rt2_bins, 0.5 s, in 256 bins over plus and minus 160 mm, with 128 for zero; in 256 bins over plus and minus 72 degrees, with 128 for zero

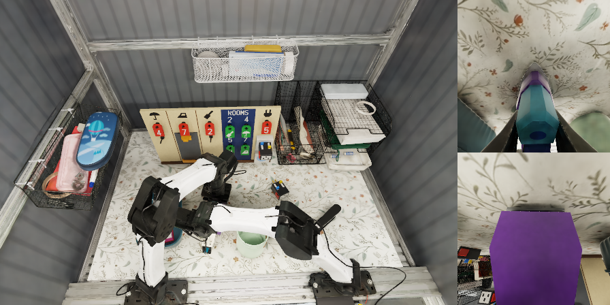R 241 111 71, 57 -12 -81, 20 98 0, 24. L 299 99 63, -1 0 -100, -22 -97 0, 42. Camera -112 57 900, 61 -1 -79, -4 -100 -2

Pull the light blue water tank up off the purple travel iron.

0 128 128 126 128 129 128 255 126 130 138 128 128 128 255
